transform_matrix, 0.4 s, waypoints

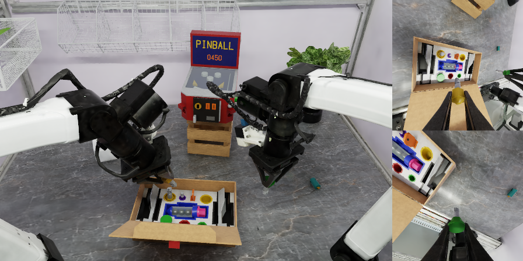R 175 -162 157, 3 3 -100, 55 -84 -1, 27. L 172 69 179, 29 -42 -86, 0 -90 44, 19. Camera -357 22 678, 81 -3 -58, -4 -100 0
right matrix: 0.836 0.548 0.033 0.175 0.548 -0.836 0.029 -0.162 0.044 -0.006 -0.999 0.157; gripper: 0.027
left matrix: 0.958 0.000 0.285 0.172 0.125 -0.898 -0.421 0.069 0.256 0.439 -0.861 0.179; gripper: 0.019

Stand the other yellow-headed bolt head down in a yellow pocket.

right matrix: 0.941 0.336 0.029 0.174 0.336 -0.942 0.029 -0.092 0.037 -0.017 -0.999 0.142; gripper: 0.016
left matrix: 0.901 -0.093 0.424 0.187 0.211 -0.760 -0.614 0.082 0.380 0.643 -0.665 0.217; gripper: 0.006
